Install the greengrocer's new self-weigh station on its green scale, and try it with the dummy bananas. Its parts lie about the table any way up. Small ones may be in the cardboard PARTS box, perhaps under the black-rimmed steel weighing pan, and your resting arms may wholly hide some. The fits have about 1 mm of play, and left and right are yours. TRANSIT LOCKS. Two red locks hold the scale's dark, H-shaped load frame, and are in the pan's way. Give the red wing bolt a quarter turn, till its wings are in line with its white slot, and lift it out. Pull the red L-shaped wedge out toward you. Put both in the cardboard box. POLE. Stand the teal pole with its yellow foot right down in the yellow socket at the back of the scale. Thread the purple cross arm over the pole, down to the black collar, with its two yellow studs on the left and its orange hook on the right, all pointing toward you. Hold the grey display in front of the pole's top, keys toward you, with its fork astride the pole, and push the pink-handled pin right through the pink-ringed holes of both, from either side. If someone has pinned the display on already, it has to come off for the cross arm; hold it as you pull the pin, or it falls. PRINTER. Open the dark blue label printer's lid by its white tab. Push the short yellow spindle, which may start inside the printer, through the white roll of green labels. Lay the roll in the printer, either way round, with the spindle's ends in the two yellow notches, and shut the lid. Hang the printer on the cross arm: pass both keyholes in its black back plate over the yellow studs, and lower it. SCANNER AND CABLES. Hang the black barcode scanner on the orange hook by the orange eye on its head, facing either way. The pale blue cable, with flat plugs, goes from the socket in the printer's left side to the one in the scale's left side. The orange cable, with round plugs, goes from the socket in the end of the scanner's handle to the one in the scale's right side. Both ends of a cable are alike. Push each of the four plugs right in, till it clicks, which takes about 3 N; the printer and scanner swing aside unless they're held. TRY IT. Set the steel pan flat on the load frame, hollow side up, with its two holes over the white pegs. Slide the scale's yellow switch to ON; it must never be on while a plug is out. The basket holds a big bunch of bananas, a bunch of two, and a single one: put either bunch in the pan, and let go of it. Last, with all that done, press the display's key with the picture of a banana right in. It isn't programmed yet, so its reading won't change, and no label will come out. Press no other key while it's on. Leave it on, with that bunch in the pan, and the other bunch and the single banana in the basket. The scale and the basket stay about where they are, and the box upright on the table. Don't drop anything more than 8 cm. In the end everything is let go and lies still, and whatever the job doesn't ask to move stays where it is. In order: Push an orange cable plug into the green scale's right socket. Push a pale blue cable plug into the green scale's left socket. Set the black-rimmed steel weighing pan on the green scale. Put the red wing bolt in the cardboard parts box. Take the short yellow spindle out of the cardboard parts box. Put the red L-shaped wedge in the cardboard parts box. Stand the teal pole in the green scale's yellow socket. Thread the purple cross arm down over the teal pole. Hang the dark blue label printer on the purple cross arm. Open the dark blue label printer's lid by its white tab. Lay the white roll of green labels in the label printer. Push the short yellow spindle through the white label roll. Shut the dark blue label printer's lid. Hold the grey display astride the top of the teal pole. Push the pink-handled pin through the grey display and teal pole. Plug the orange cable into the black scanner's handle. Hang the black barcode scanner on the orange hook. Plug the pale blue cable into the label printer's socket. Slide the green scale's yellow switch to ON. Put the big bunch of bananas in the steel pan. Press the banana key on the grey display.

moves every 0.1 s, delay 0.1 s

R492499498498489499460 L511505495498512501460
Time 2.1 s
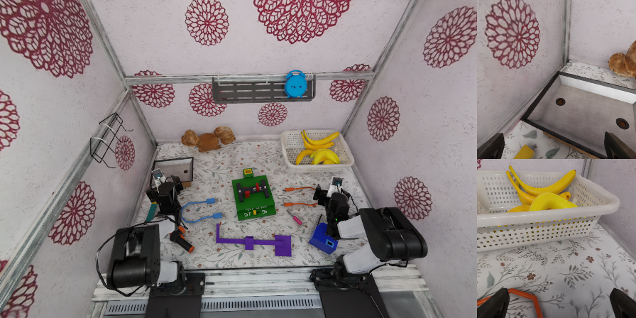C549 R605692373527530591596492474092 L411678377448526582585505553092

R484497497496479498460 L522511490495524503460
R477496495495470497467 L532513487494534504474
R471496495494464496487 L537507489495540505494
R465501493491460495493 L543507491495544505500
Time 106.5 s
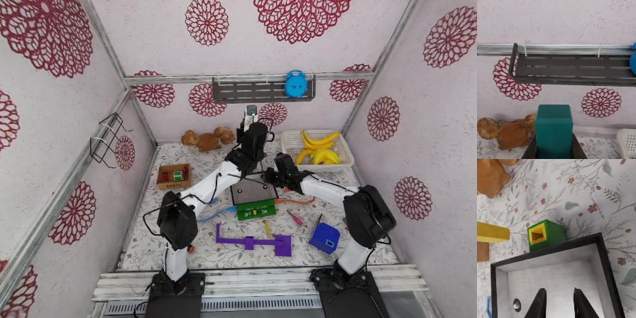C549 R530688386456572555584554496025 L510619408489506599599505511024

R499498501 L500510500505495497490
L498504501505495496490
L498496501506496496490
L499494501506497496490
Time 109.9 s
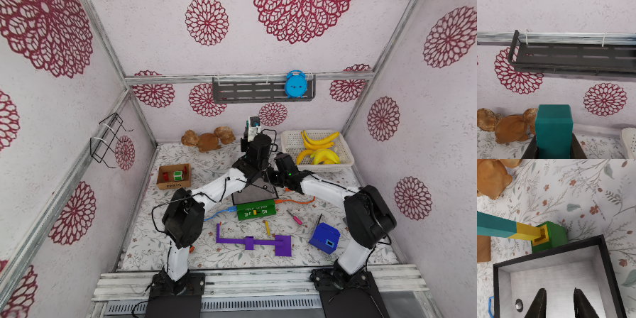C549 R530687386456571555584555496025 L510627407484503599599502516024

L499496499
L499496499
L499496499
L500499499
L501502500500500499490
L501502500
L501502500
L501502500
L501502500
L501502500
L501502500
L500502500
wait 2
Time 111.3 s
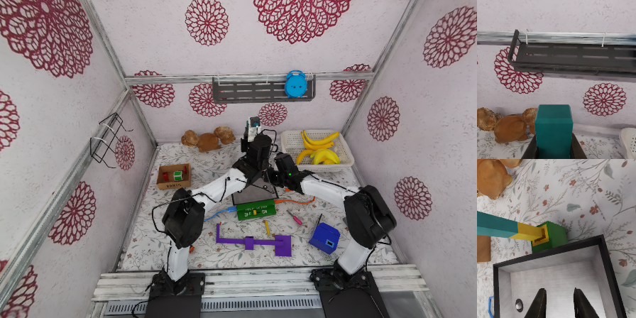C549 R530687386456571555584555496025 L510627407484503599599502516024

hold
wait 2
L499503500500499499508
L499507500
L499512501
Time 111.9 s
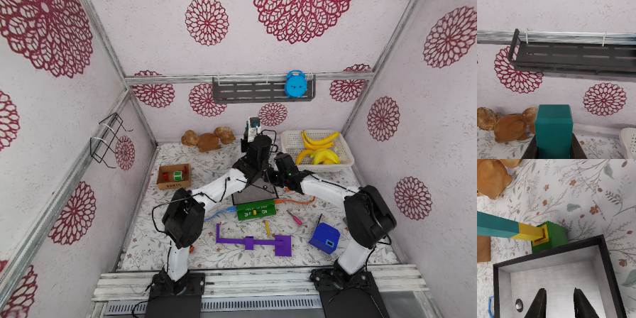C549 R530687386456571555584555496025 L510628407484503599599501516024

L500516501
L501518501
L501520501
L502516502
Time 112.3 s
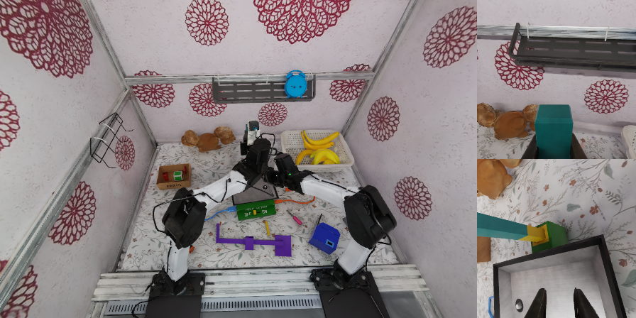C549 R530687386456571555584555496025 L509632407483503599599501517024

L502516502
L503515503
L503518503
L504516503
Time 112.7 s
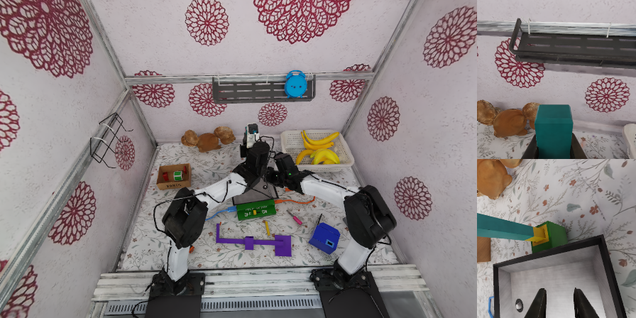C549 R530687386456571555584555496025 L509635406483502599599500517024

L504517503
L504518504
L504520504
L505523504
